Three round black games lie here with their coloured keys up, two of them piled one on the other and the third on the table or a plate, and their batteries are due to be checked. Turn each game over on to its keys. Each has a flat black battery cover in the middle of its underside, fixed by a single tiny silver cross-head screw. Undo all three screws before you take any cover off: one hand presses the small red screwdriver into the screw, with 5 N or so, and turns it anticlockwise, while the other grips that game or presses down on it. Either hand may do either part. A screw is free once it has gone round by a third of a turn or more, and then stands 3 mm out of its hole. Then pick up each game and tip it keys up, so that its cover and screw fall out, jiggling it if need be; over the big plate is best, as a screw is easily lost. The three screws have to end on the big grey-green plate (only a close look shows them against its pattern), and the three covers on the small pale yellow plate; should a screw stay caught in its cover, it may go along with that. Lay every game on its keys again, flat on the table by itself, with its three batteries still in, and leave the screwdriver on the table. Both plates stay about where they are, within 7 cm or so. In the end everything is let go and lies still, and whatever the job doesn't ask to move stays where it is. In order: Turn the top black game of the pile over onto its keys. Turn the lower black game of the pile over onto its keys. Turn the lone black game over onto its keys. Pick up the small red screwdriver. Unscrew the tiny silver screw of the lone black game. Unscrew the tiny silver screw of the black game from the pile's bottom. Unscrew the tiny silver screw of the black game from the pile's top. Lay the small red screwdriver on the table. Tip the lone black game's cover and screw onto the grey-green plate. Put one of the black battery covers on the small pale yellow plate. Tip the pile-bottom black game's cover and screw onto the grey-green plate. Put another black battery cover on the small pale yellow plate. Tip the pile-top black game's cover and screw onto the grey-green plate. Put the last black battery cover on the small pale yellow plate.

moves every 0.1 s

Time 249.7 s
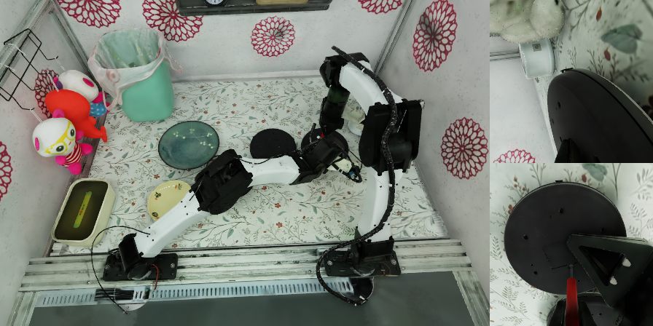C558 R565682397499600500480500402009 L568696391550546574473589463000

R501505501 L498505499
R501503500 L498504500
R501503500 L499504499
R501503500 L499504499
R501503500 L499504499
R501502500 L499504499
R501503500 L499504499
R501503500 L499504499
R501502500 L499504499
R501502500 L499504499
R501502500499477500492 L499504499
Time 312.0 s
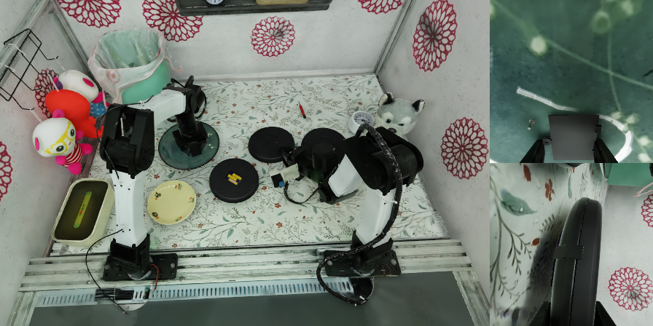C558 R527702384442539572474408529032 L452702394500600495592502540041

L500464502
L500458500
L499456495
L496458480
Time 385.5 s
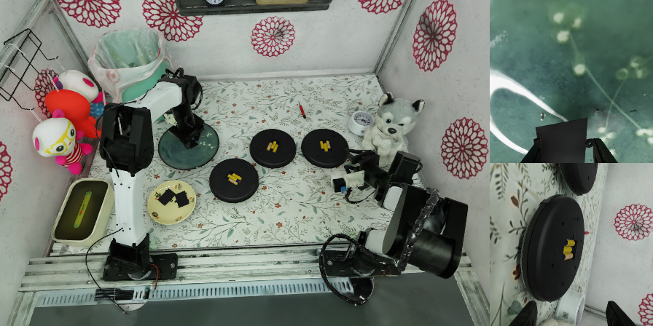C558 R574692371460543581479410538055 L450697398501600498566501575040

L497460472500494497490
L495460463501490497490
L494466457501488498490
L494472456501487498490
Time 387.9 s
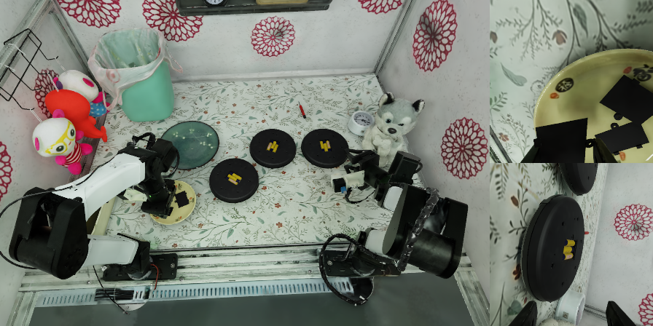C558 R574692371460543581479410538055 L438696336500600494513506599040

L503506503504499498490
L503505503503500498490
L503504503503500499490
L502505502
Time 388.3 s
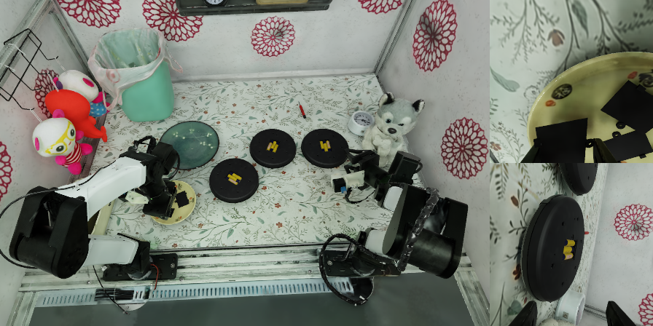C558 R574692371460543581479410538055 L438699337501600496512504599040

L502506502
L502506502
L502503502
L502500502
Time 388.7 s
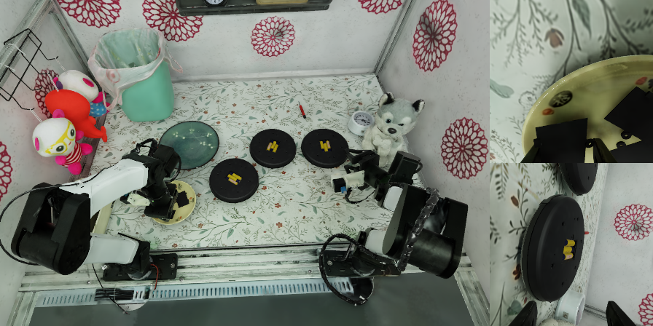C558 R574692371460543581479410538055 L438702337501600496512504599040

L502498502
L501497501
L501497500
L500497499
L500497500
L500497500
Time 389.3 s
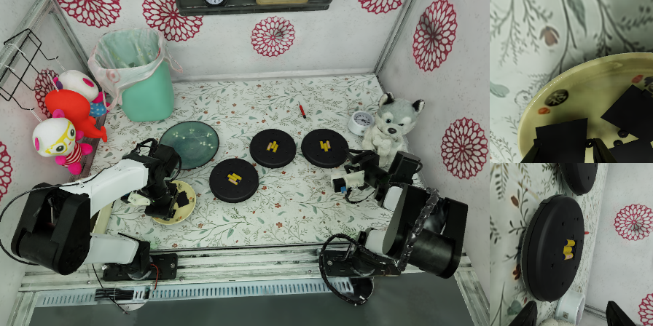C558 R574692371460543581479410538055 L438702337501600497512503599040

L500498499
L500498499
hold
hold
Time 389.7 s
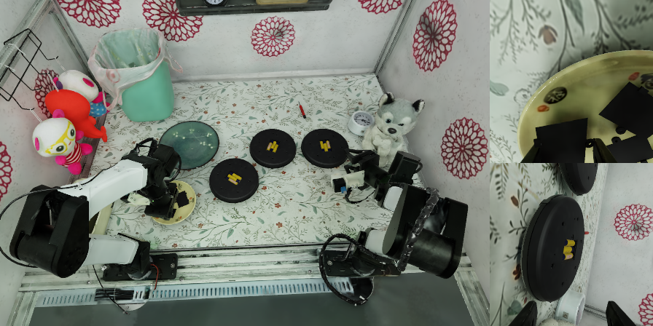C558 R574692371460543581479410538055 L438702337501600498512502599040

hold
hold
hold
hold
hold
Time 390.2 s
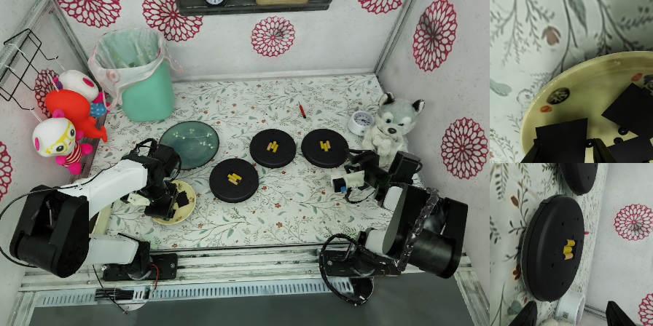C558 R574692371460543581479410538055 L438702337501600498512502599040

L500500501500500500514
L500500501500500500513
L500500501500500500509
hold
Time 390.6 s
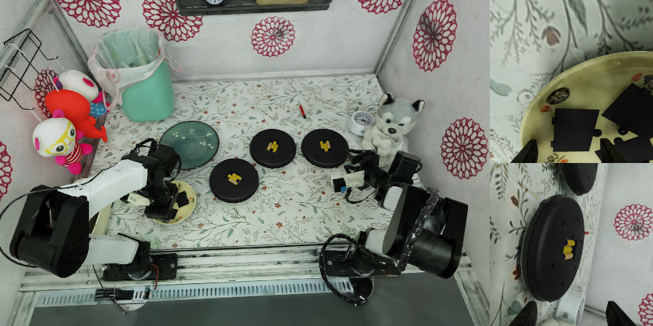C558 R574692371460543581479410538055 L438702337501600498512502599052

hold
hold
L500490501
L500480500
L500466501
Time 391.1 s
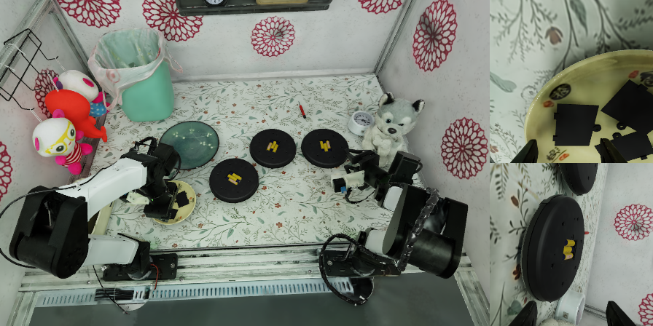C558 R574692371460543581479410538055 L438699337501600497512503599052

L500456501
L499451498
L498451494
L497459491496500501500
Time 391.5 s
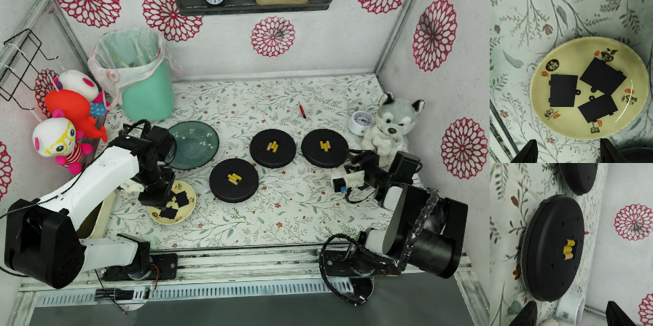C558 R574692371460543581479410538055 L439684340502600501512499599052

L496466490496500501500
L496480490496500501500
L498489492497500500500
L499496494
